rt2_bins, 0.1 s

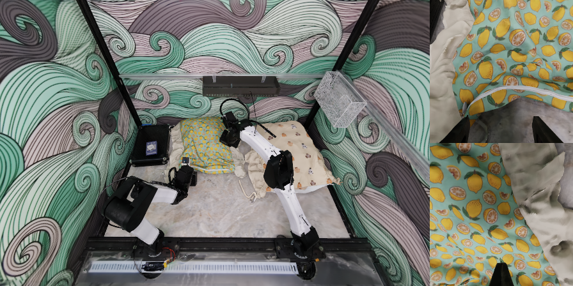R 498 -8 116, 39 20 -90, -32 -88 -34, 0. L 347 198 46, 82 -1 -58, -2 -100 -2, 63. Camera -153 45 866, 66 1 -75, 1 -100 -1

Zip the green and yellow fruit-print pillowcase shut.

0 129 129 126 128 128 129 255 127 130 127 128 126 129 79
